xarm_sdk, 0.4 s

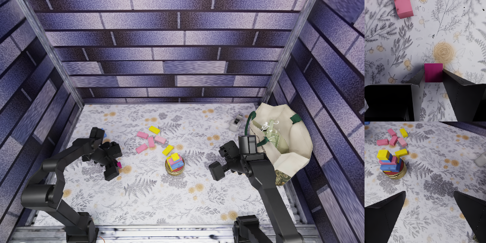R 249 -235 173, 54 33 -78, 50 -87 -2, 82. L 300 251 32, 13 -31 -94, -91 -42 1, 25. Camera -129 -65 888, 64 0 -77, -1 -100 0
right.set_servo_cartesian([249.1, -234.6, 172.5, -178.8, -39.2, 29.2])
right.set_gripper_position(806)
left.set_servo_cartesian([300.3, 250.9, 31.7, 179.3, -19.6, -64.6])
left.set_gripper_position(247)

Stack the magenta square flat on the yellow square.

right.set_servo_cartesian([249.2, -234.6, 172.5, -178.9, -39.2, 29.4])
right.set_gripper_position(805)
left.set_servo_cartesian([296.4, 162.0, 85.2, 179.0, -19.8, -64.0])
left.set_gripper_position(203)
